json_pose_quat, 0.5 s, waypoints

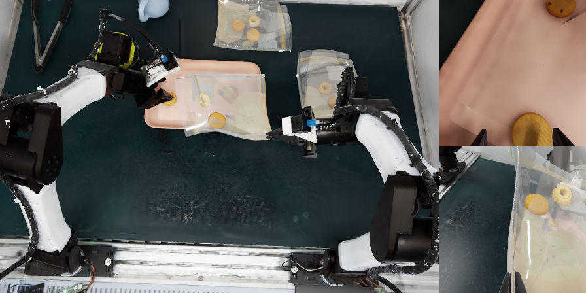R 270 -147 160, 1 94 -34, 98 6 19, 2. L 439 119 42, 27 -58 -76, -91 -41 -1, 55. Camera -23 -38 918, 33 1 -94, 3 -100 0
{"right": {"position": [0.270, -0.147, 0.160], "rotation": [0.361, -0.519, -0.633, -0.446], "gripper": 0.002}, "left": {"position": [0.439, 0.119, 0.042], "rotation": [0.181, 0.788, -0.512, 0.292], "gripper": 0.055}}

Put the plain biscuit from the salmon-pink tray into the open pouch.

{"right": {"rotation": [0.360, -0.520, -0.634, -0.445], "gripper": 0.000}, "left": {"position": [0.421, 0.117, 0.009], "rotation": [0.210, 0.762, -0.544, 0.281]}}
